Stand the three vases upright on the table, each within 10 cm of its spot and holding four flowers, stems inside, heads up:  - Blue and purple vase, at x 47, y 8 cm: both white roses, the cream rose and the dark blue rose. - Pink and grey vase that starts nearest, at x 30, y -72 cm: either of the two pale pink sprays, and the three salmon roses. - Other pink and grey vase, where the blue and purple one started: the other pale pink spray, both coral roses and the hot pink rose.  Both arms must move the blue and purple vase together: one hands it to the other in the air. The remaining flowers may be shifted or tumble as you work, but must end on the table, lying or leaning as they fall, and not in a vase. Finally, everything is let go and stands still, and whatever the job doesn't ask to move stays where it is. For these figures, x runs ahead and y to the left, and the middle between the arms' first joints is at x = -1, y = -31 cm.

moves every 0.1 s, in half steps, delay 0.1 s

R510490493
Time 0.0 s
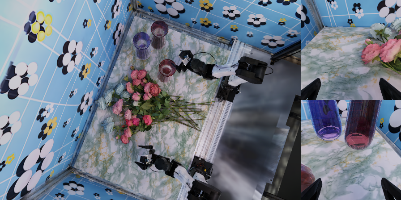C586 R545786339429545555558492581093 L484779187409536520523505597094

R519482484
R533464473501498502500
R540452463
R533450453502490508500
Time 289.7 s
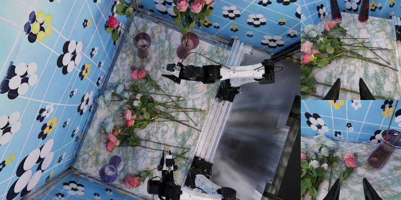C586 R521742304415549518518496598035 L528745198503547588600500497029

R545514436497492466500
R540508436499494465500
R536508445500496469500
R539524443500494464495
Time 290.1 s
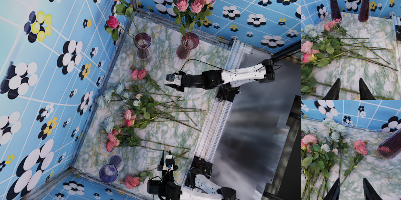C586 R525746291422562510510496599035 L528745198503547588600500497029

R545532442500496460495
R540520449500496464500
R541518442500494464500
R545520442501494462500
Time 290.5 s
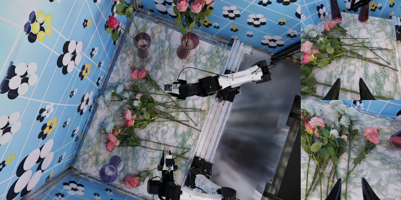C586 R529751281434575505503496600031 L528745198503547588600500497029

R542518449500494464500
R545522441501492462495
R548524439500492460495
R544516445500494464500
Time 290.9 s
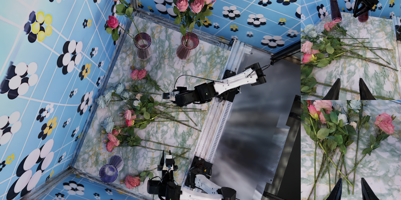C586 R532756271448585503498496600028 L528745198503547588600500497029

R549520441499492461500
R553520439500492458500
R547516446500492462500
R547524446502490463500
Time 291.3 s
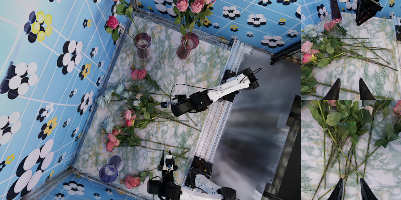C586 R535760261461592500493497600027 L528745198503547588600500497029

R548528457503492465500
R540520467501494470500
R532524480501496479500
R525520492502498486500
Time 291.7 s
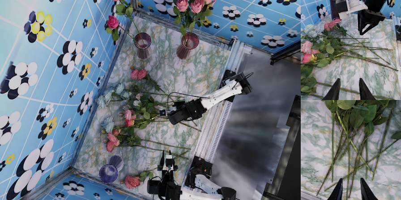C586 R539767252477597497487500599027 L528745198503547588600500497029

R518520496502500490500
R516526497502498490500
R517524498505498491500
R517518498503498492500
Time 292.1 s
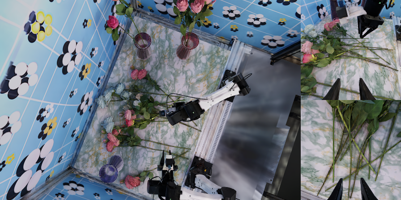C586 R540770251480598497487501599027 L528745198503547588600500497029

R513514500504498494500
R513516500504498494500
R514520502504498494500
R514520502504498494500
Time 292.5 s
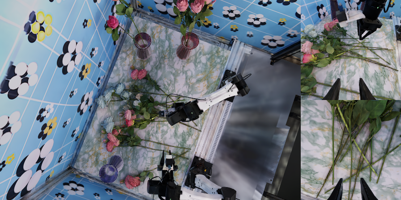C586 R539772250480598497487501599027 L528745198503547588600500497029

R514512502505498496500
R512506503
R515502504505498496500
R517502503504498494500
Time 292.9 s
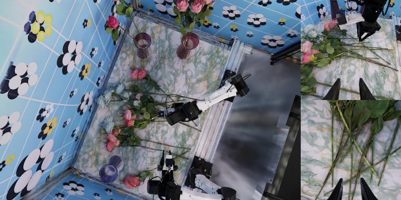C586 R539774250480598496487501599027 L528745198503547588600500497029

R518500505504498494500
R518500505504498494500
R518500505504498494500
R517500503504498494500
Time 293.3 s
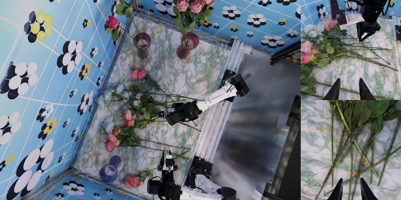C586 R539774250480598497487501599027 L528745198503547588600500497029

R512500503
R508498503
hold
hold
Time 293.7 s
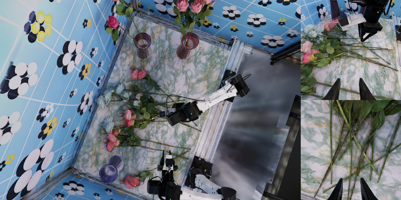C586 R541775251483599498486500599027 L528745198503547588600500497029

R497496499
R497496499
R497496499
R497496499
R497496499
R497496499
R497498499
R497496499
R496510500499502503489
R493524499500502500489
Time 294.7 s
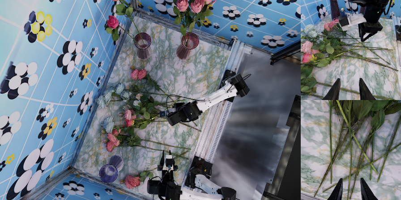C586 R542775251483599498486499599024 L528745198503547588600500497029

R491544500500502500494
R489562501
R489574501
R486576498
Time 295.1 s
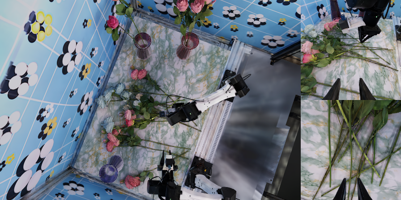C586 R541779251483599498486500599016 L528745198503547588600500497029

R482568495
R480558496
R484542499
R487538500
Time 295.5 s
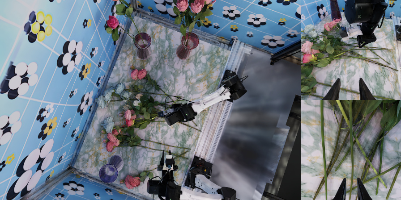C586 R540788250483599498486499599016 L528745198503547588600500497029

R490538503
R493538503
R494538505
R494536505
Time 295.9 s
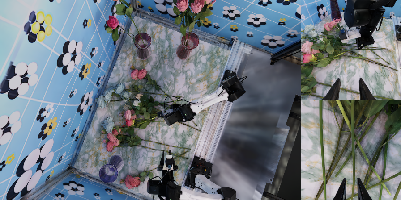C586 R539791249482598498486500599016 L528745198503547588600500497029

R495536507
R497532508
R497532508
R496532506
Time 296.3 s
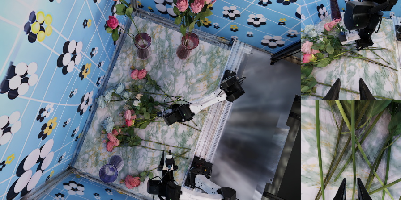C586 R538793249482598498486500599016 L528745198503547588600500497029

R496530506
R499528507
R499524507
R502520508
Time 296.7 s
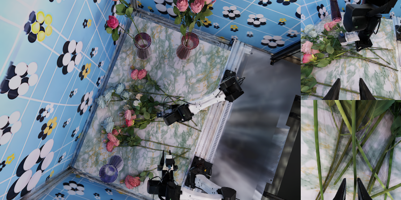C586 R538795249482598497486500599016 L528745198503547588600500497029

R502520508
R502520508
R502518508
R502512504
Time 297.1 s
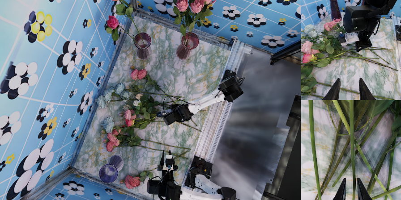C586 R538796249482598498487500599016 L528745198503547588600500497029

R501504502
hold
hold
hold
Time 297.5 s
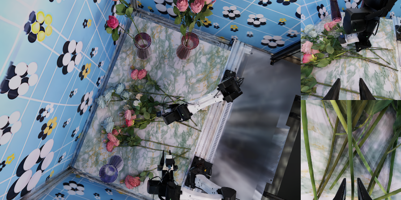C586 R538797250483599498487499599016 L528745198503547588600500497029

hold
R500500500499500498484
R500500500499500498484
R500500500499500498495
hold
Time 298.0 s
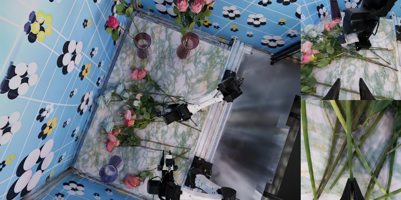C586 R538797250483599498487499599002 L528745198503547588600500497029

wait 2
R500488500500500500498
R500478500501500502498
R500458500501500506498
R497440499498500510498
R498416501497500517498
